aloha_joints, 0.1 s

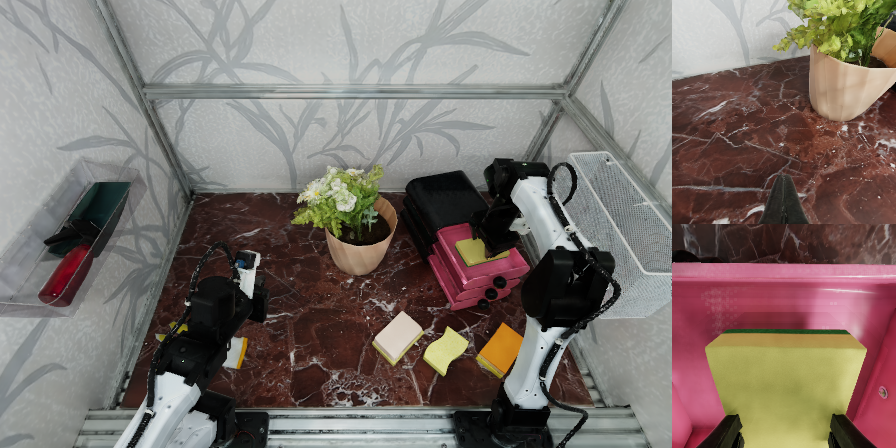R joints -2 116 113 -88 0 72, 378 -318 175, -1 0 -100, -97 -26 1, 54. L joints -15 36 28 -17 2 0, 264 224 208, 86 -27 -43, -30 -95 1, 0. Camera -131 57 882, 64 0 -77, 0 -100 0
[-0.265, 0.636, 0.488, -0.302, 0.029, 0.001, 0.00, -0.027, 2.020, 1.964, -1.536, 0.004, 1.259, 0.57]

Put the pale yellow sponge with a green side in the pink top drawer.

[-0.265, 0.636, 0.488, -0.302, 0.029, 0.001, 0.00, -0.030, 2.008, 1.914, -1.483, 0.004, 1.265, 0.53]
